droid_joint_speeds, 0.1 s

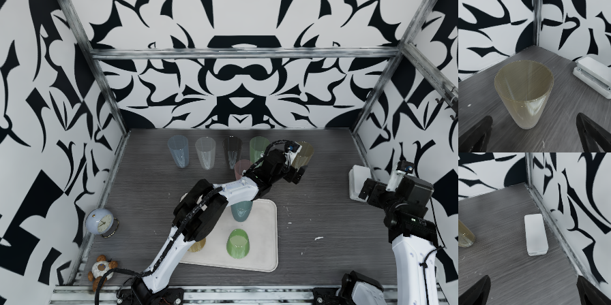R joints -23 49 46 -32 -1 -1, 272 -421 228, 76 -32 -57, -38 -92 0, 89. L joints -48 135 99 20 1 -2, 452 -196 137, 63 -72 -28, -75 -66 3, 89. Camera -118 66 894, 63 -1 -78, 0 -100 0

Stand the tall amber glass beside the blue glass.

[0.00, 0.00, 0.00, 0.00, 0.00, 0.00, 0.00, -0.01, -0.01, 0.00, -0.01, -0.05, 0.00, 0.00]
